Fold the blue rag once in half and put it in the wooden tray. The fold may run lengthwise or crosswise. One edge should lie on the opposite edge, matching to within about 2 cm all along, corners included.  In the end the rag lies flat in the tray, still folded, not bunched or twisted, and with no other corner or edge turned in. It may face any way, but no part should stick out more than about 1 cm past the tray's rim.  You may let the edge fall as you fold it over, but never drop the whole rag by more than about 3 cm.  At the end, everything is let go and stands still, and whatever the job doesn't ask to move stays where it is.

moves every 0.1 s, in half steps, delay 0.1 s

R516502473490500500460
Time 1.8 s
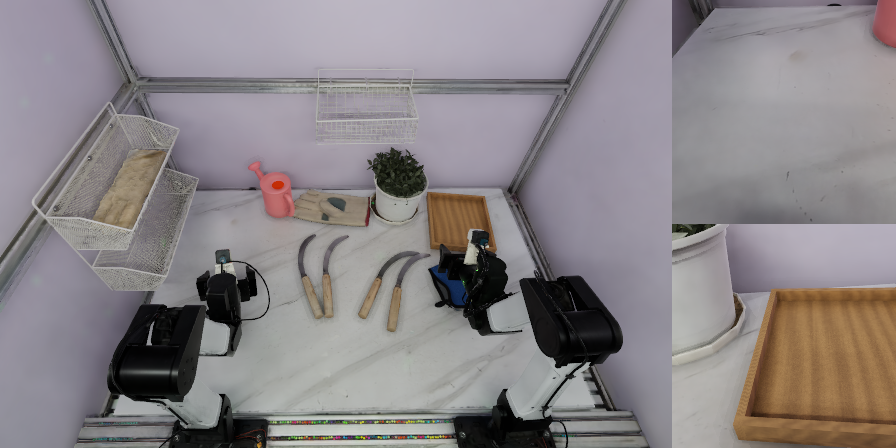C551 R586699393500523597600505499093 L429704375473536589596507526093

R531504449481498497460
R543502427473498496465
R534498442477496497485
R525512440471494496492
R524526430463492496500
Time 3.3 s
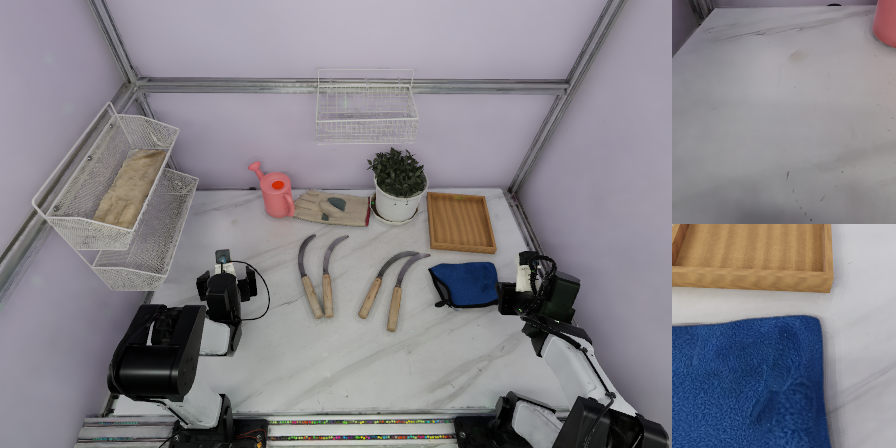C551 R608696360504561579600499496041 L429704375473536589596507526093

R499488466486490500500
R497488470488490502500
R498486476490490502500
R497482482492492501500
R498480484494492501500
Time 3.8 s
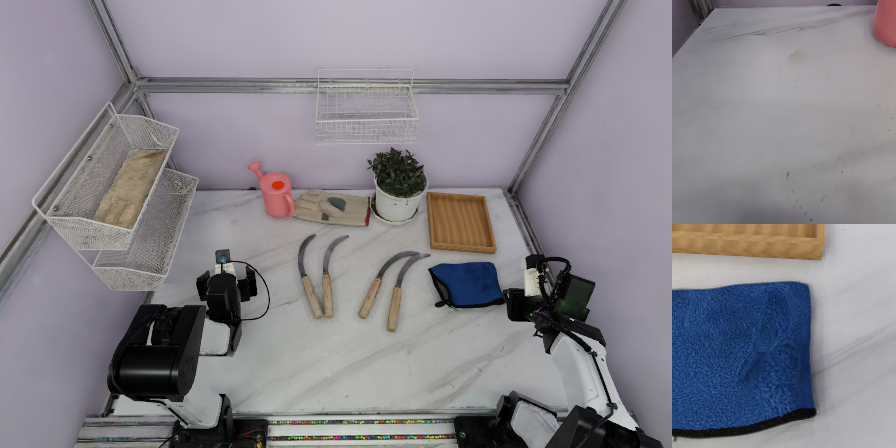C551 R610696355503568573600499497041 L429704375473536589596507526093

R498480484494492501500
R498482486496492501500
R495484491500492500500
R491484495502494502500
R492484499502494502500
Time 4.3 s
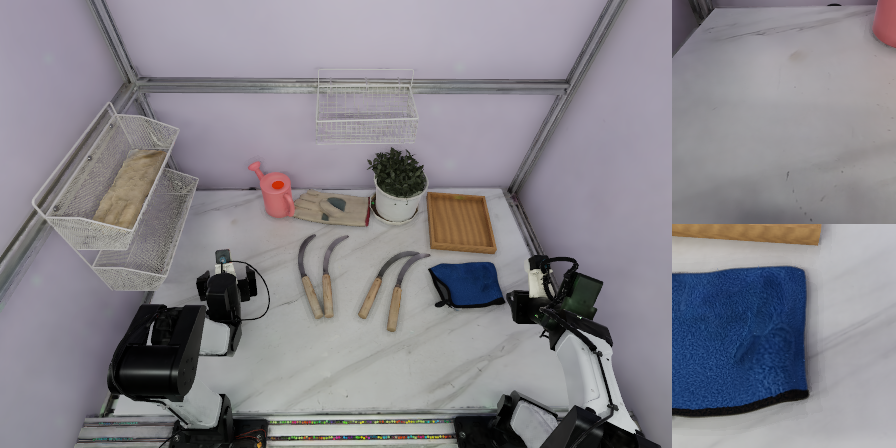C551 R611695352502570571600499498041 L429704375473536589596507526093

R492484499502494502500
R492486501502494502500
R494486501
R496488503
R498494500
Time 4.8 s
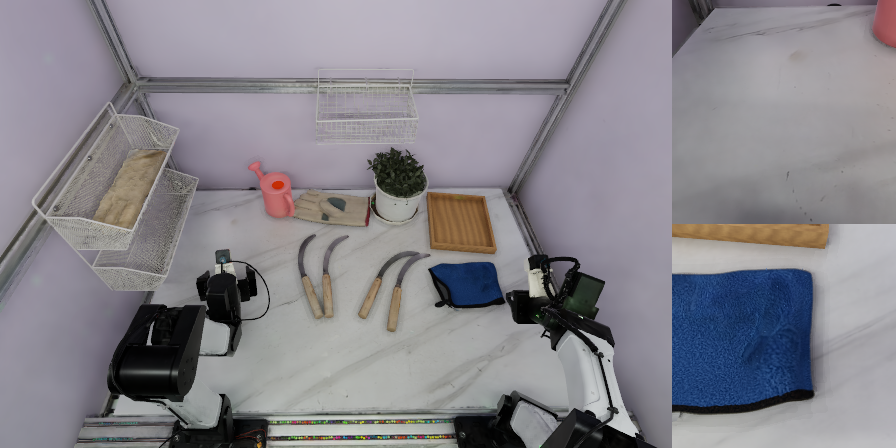C551 R610694352500570572600499500041 L429704375473536589596507526093

hold
hold
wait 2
R508510527
R516520554
R520522566
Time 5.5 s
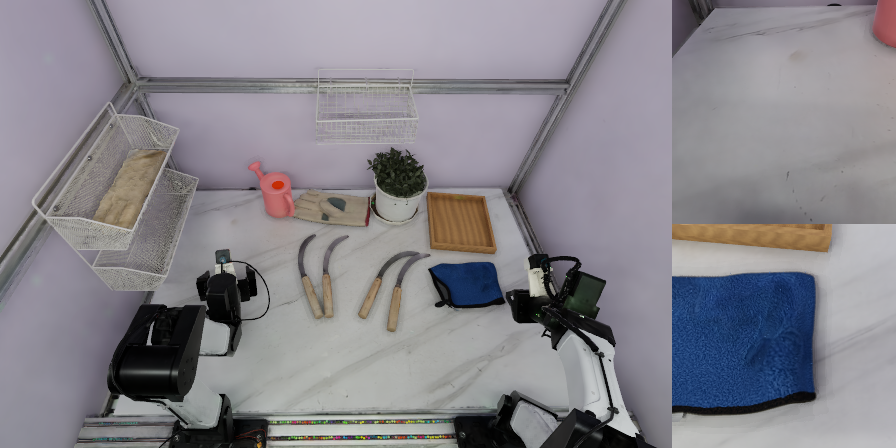C551 R611694354499570571600500501041 L429704375473536589596507526093

R526522577506502497500
R528520581507504495500
R528512579509504493500
R528524577509504493500
R527536573509506493500
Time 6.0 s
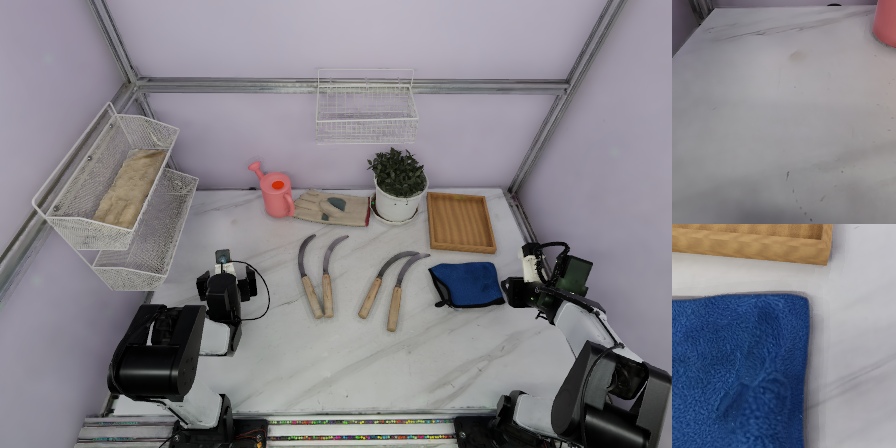C551 R614702367497572570600502503040 L429704375473536589596507526093

R524538563507506495500
R520542552507506495500
R516538540509504495500
R513538532509504495500
R508540523505504495500
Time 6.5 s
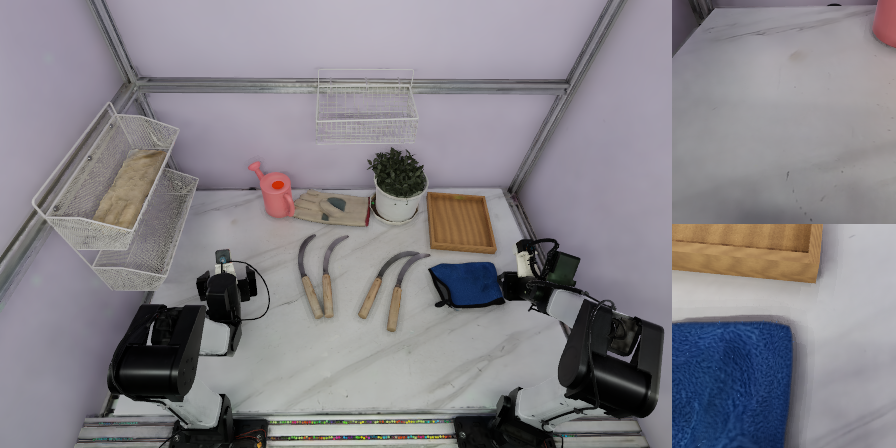C551 R617711375498570571600501502040 L429704375473536589596507526093

R504538514
R501538506
R500536502
R498538498
R497536496
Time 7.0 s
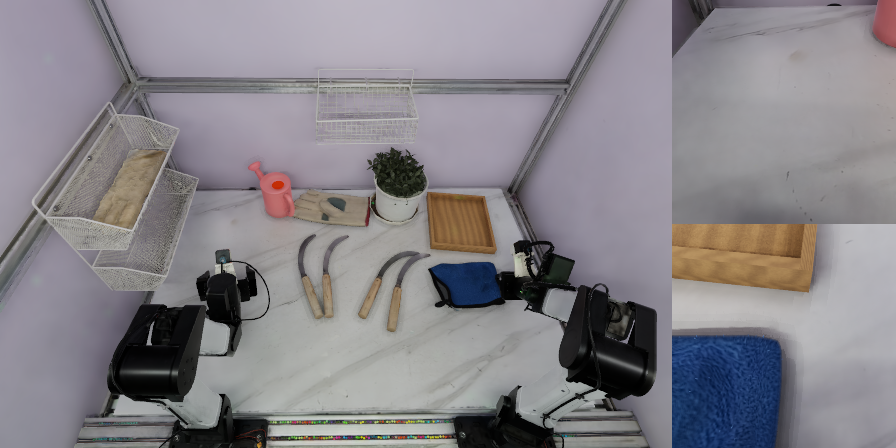C551 R618715377499569573600499502040 L429704375473536589596507526093

R495538495
R495538495
R495534495
R497528492
R497526490494504501500
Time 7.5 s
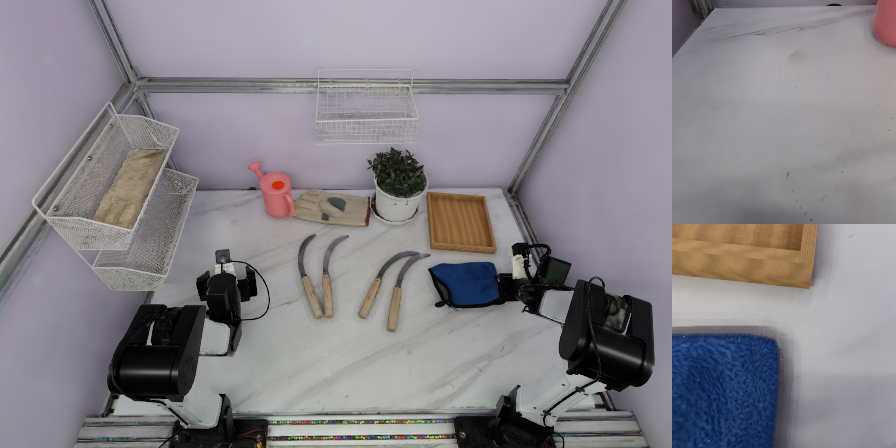C551 R618717378499568573600499502040 L429704375473536589596507526093

R494526489494504501500
R494526489494504501500
R494526489494504501500
R494524489494504501500
R496522486492502501500
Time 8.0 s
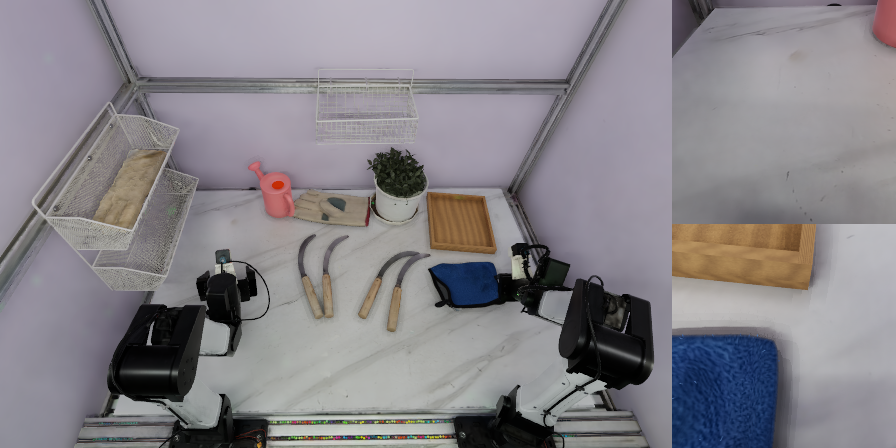C551 R618718379500567574600498501040 L429704375473536589596507526093

R496522486492502501500
R496520486492500501500
R494518487492500503500
R494516487492500503500
R494516487492500503500
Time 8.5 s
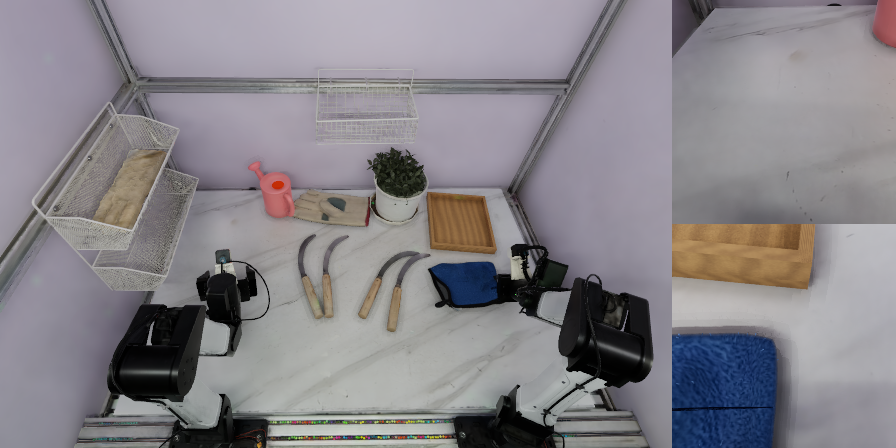C551 R618719379501567574600498501040 L429704375473536589596507526093

R494514489492500503500
R497510490494500503500
R497510490
R497510490
R497510490
R497510490
R497508490
R497508492
R497508492
R497508492
R497508492
R497508492
R497508492
R497506492
R497506492
R499506494
R499508494
R499506494
R499506494
R499506494
R499506494496500501460
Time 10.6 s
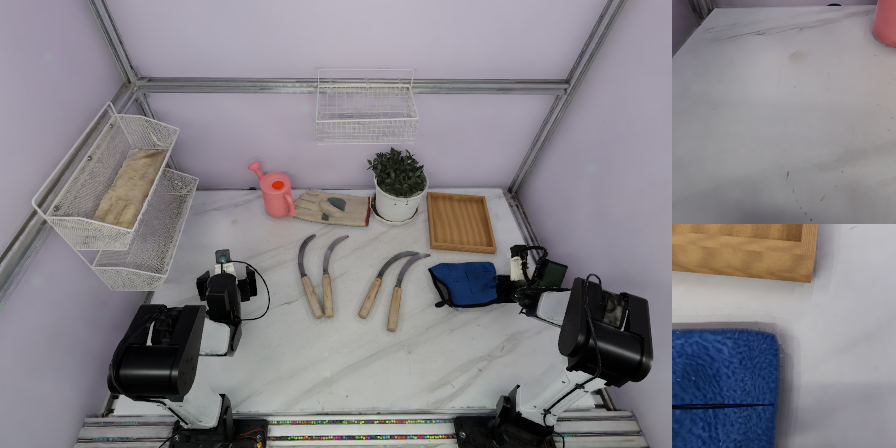C551 R618719378500568574600499501040 L429704375473536589596507526093

R499506494496500501460
R509506493495502497481
R511508492495504497491
R509508493495504497491
R511508492495504497491
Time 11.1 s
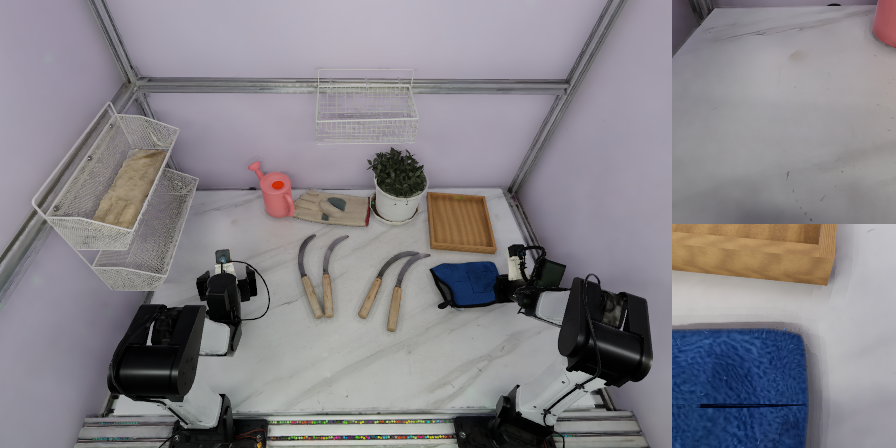C551 R616719378497567574600501503009 L429704375473536589596507526093

R507478493495504497491
R507448493495504497491
R503404493495504497491
R505362505503502495491
R508320529515500492491
R513336547527500490491
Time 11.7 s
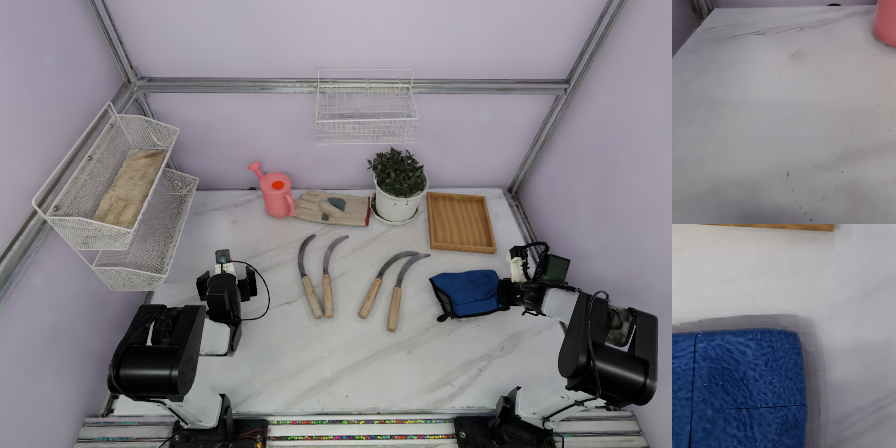C551 R614712371497578562600504500009 L429704375473536589596507526093

R511332547529500490491
R510332541525500492491
R513346547529500492491
R516364552535500489492
R513358547533500489492
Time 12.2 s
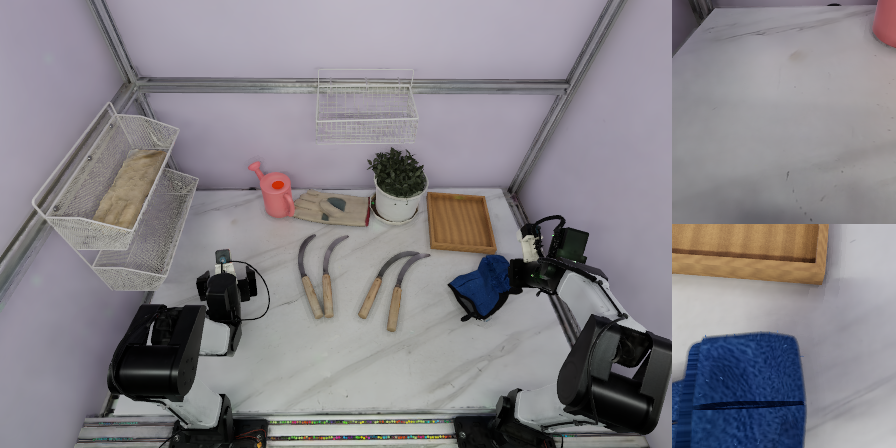C551 R614696372497579561600503500009 L429704375473536589596507526093

R512328555533502489492
R516328564539502488492
R517360560541502488492
R514364551533504491492
R516346578533506491492
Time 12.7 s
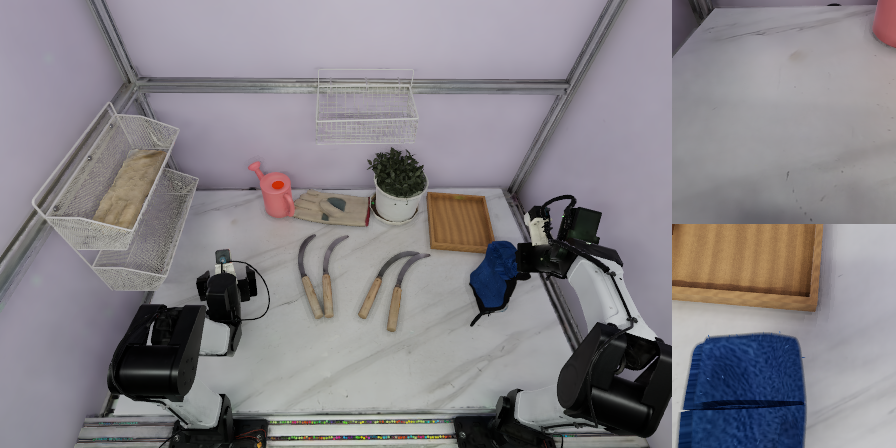C551 R614685373497581559600504499009 L429704375473536589596507526093

R517344586537504488492
R517376574539504490492
R516388577531506491492
R517394601531506491492
R518388603537504490492
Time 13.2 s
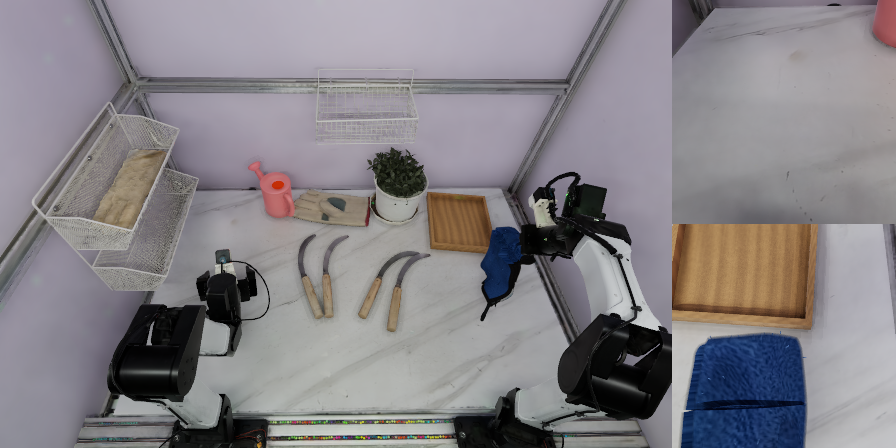C551 R615673382500581559600502498009 L429704375473536589596507526093

R518400604539506490492
R519404608537508492492
R518404633541508490492
R517406611541506492492
R516410607541506492492
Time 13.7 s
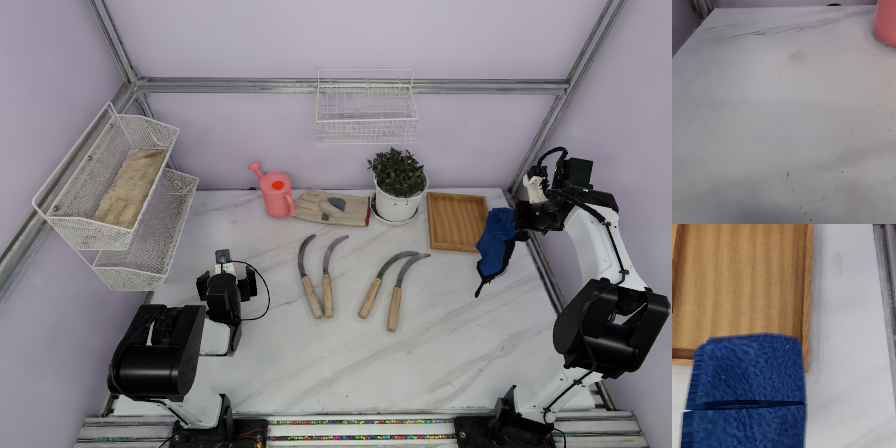C551 R615674396501582557600502495009 L429704375473536589596507526093

R518404617543506491492
R516400607543504491492
R511404583541504492492
R511408585541504492492
R513406611541506492492
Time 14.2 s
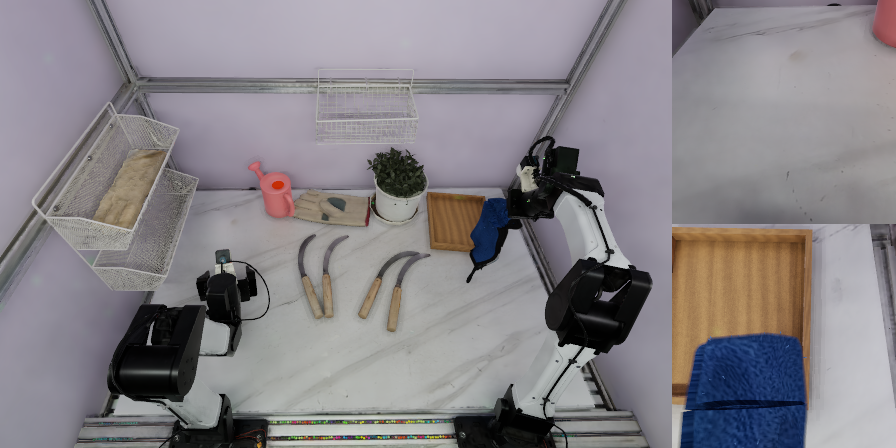C551 R616675404503582557600501493009 L429704375473536589596507526093

R514410631543506491492
R511416612542504494492
R510416594540504494492
R511406587540506494492
R512400593542504494492
